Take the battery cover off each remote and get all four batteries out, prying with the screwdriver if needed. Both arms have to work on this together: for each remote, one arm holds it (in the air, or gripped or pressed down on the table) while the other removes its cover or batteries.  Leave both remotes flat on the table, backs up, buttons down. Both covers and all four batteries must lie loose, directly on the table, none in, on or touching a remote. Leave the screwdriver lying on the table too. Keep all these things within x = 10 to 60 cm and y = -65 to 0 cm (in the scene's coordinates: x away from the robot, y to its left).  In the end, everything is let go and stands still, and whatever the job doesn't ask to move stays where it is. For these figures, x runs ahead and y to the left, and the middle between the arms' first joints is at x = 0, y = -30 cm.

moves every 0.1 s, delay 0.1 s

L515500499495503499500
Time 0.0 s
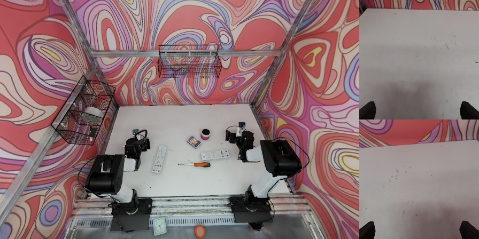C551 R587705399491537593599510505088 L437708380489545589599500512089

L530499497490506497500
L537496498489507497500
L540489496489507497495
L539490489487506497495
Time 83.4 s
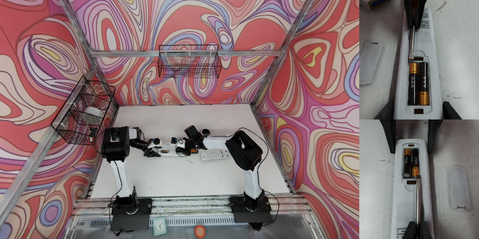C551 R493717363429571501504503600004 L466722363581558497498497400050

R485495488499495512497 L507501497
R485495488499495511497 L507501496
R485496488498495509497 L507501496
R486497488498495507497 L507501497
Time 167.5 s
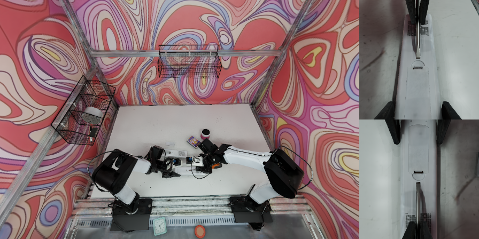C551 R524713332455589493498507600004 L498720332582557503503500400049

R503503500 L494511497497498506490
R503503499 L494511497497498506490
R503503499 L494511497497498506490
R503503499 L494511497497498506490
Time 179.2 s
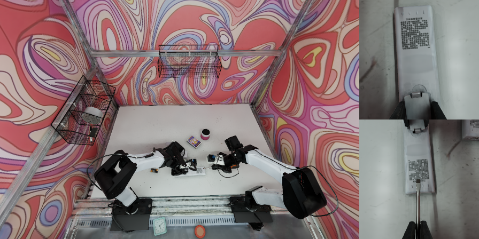C551 R546708332440579493496506600004 L505717331551586502503501400026

L494505497499500503495
L494505498499500503495
L494505498499499503507
L494505498499499503500
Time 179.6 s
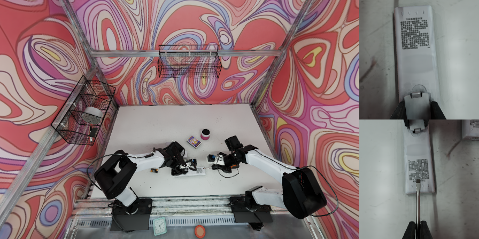C551 R546708332440579493496506600004 L505717331551586502503501400026

L494505498499499503500
L494505498499499503500
L494505498499499503500
L494505498499500503500
L494505498499500503500
L494505498499499503500
L497502500
L501498502499500502500
L504494504500500501500
L507491506500500500500
L510487507
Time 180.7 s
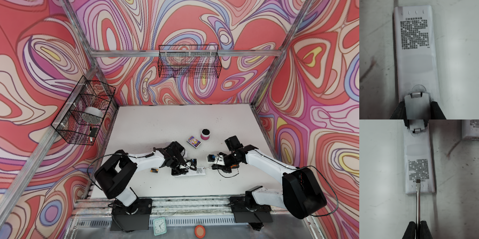C551 R546708332440579493496506600004 L505717331550586501503500400026

L513483508
L514479506
L514474506502500497500
L512477505502499497500
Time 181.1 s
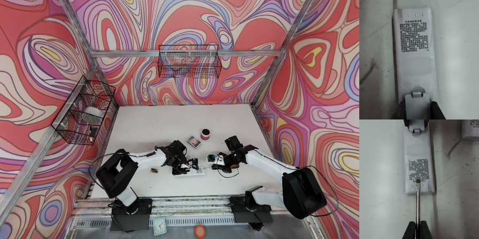C551 R546708332440579493496506600004 L506715331548588500502499400025

L510480506502499496500
L509482507503499496500
L510481508503499495500
L511481508504499495500
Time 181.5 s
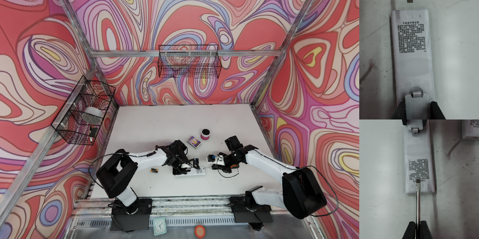C551 R546708332440579493496506600004 L506715330547588499502497400025

L511481508504499494500
L510482508504500495500
L508486506503500496500
L505492503501500497500
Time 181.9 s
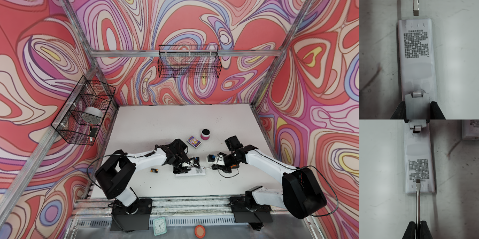C551 R546708332440579493496506600004 L509711333550587502503501400025

L502498500
hold
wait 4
L506483504
L512465510500500501500
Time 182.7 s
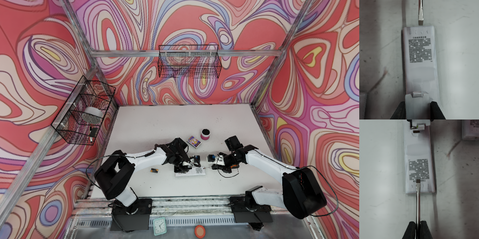C551 R546708332440579493496506600004 L509710333550586502503501400025

L523462519500500502500
L528472524499500504500
L525494522496500508500
L520520518494500512500
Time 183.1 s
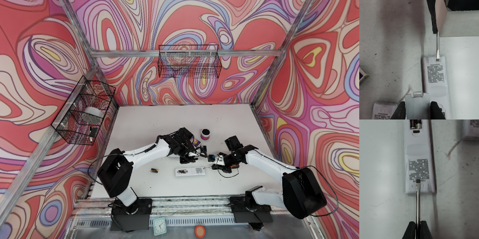C551 R546708332440579493496506600004 L520695342554584505503504400025

L519531518495500512500
L521534519497500510500
L513527515498499508500
L507531511500499506500
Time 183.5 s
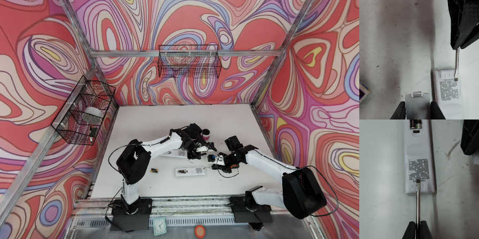C551 R546708332440579493496506600004 L528702348548588500502499400025

L503533508500499505500
L505537508501499505500
L504539508501499505500
L503533506501499505500
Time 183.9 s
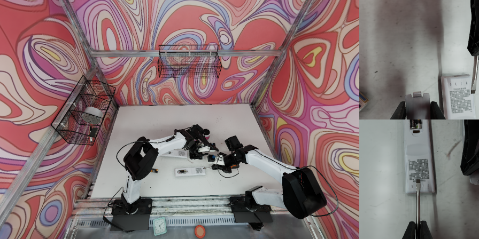C551 R546708332440579493496506600004 L530709350546589500502499400025

L500528505501499504500
L498526503501499504500
L497526502501499504500
L495526500500499504500
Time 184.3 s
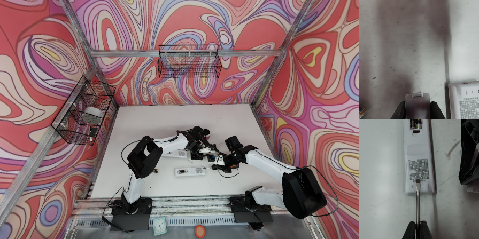C551 R546708332440579493496506600004 L531712351547588501502500400025

L494527500500499505500
L494528499500499505500
L494525499500499505500
L494525499499499505500
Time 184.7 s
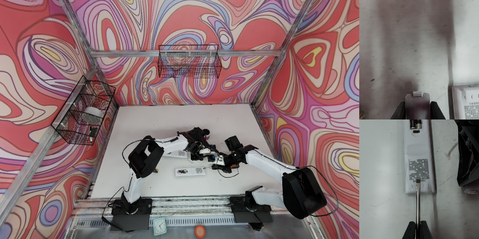C551 R546708332440579493496506600004 L531715351547588501502500400025

L494525499499499505500
L494523499499499505500
L493522499499500505500
L493520498499500505500
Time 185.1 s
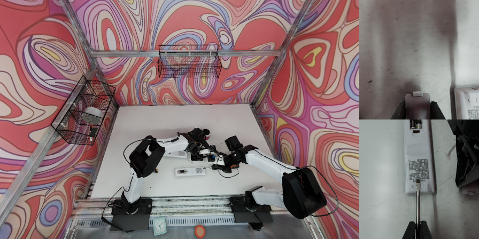C551 R546708332440579493496506600004 L531716351547588501502500400025

L493519498499500505500
L493519498500500505500
L493519498500500505500
L493517498500500505500
L495511499500500503500
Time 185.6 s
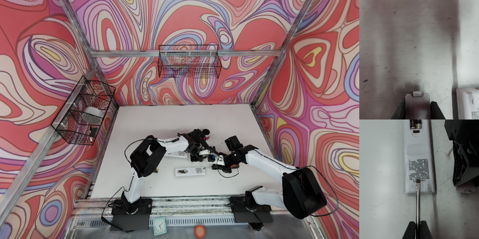C551 R546708332440579493496506600004 L530720351544590500503499400025

L498504501
L500499501
hold
hold
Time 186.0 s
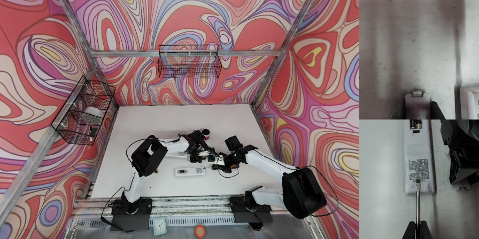C551 R546708332440579493496506600004 L530721351543590501503500400025

hold
L500499500500500500515
L500499500500500500515
L500499500500500500509
hold
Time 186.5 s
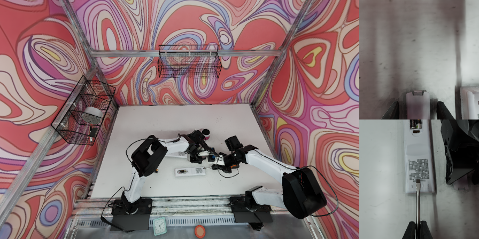C551 R546708332440579493496506600004 L530721351543590501503500400039

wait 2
R498500501 L500492500
R496501501 L500484500
R494501501 L498471500500500499500
R492501502500500499497 L497457501500500497500
R490501502 L487450500500500492500
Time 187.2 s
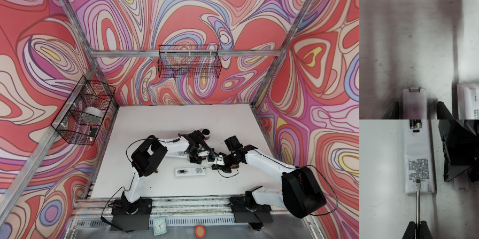C551 R546709332440580493496507600004 L528719349541591499503498400039

R489501503 L477447499500499487500
R489499505501501499497 L470455495498499485500
R486499506 L463469489496500484513
R482499507502502499497 L466478485496501482513
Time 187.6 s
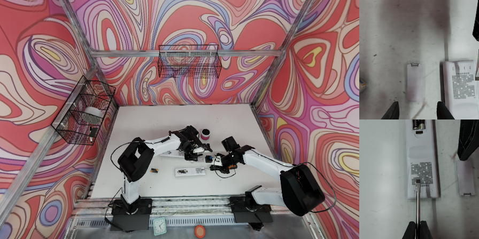C551 R543710331442581491495508600004 L519707349550587501505498400044

R480498508503502499497 L469481483497502481507
R471497508503502499497 L473482482500503479512
R462497508503503499497 L475482481502503477512
R458496508504504500497 L477485480503503478507
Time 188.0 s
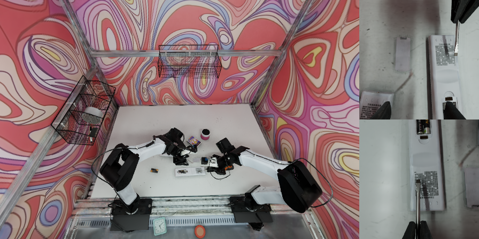C551 R537712329445583489493509599004 L506707342561579499506494400062

R469494511504505501497 L480490479503503478513
R482492514504506502497 L485492481504504479513
R490491514504505503497 L488495482504504481507
R492492512504503503497 L492493486505504483500
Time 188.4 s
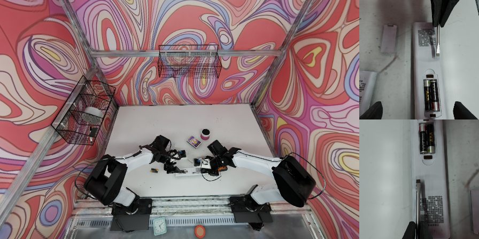C551 R531713328446584490495509600004 L497709334571570500506494400075

R492492510504502503497 L498490492505503485500
R493493509503501502497 L501492495504503488500
R495494506 L503495497503503490500
R497497503 L502498497503502491500
